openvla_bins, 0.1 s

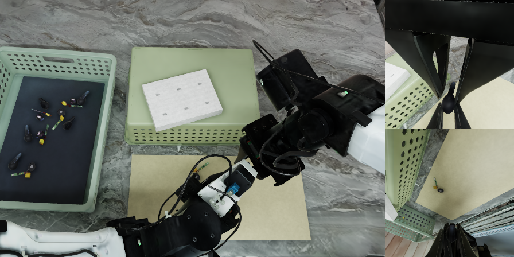R 89 64 615, -43 40 81, 50 85 -15, 18. L 69 82 622, 58 -52 63, 71 70 -7, 14. Camera 712, 6 -44 -90

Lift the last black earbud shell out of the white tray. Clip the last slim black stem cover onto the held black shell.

129 127 129 127 129 126 49 126 129 128 128 127 128 0
